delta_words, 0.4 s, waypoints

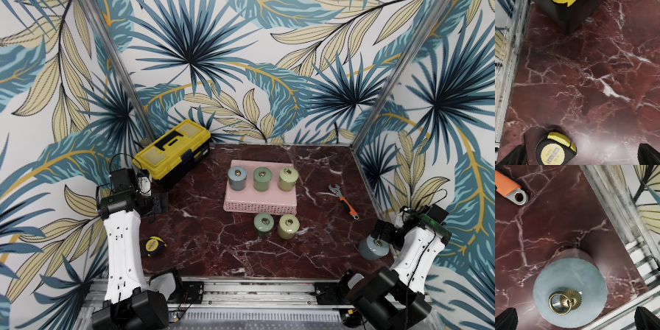R 518 744 245, 17 96 23, 85 -2 -53, 88. L -324 673 341, -8 89 45, 98 0 18, 89. Camera 880, 1 79 62, 100 -2 0

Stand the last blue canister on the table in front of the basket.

R left 4 down 5 near 2 tipnear 1 tipleft 2 open 1 L right 0 tipaway 0 open 1
